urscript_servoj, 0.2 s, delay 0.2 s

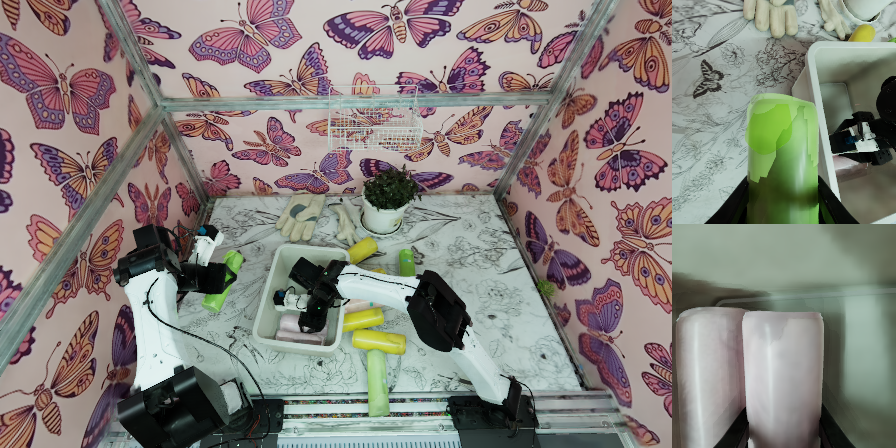R joints 59 135 108 -49 -19 -18, 216 158 26, -18 37 -91, 96 -14 -24, 36. L joints 27 73 74 -74 31 35, 263 341 221, 45 -36 -81, -29 -92 25, 42. Camera -118 72 883, 63 0 -77, -1 -100 -1
servoj([1.0253, 2.3553, 1.8866, -0.8625, -0.3388, -0.3198]) # right
rq_move(154) # right
servoj([0.4656, 1.2827, 1.2839, -1.2835, 0.5435, 0.6102]) # left
rq_move(138) # left

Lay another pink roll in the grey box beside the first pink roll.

servoj([1.0178, 2.3649, 1.8960, -0.8608, -0.3402, -0.3256]) # right
rq_move(113) # right
rq_move(198) # left
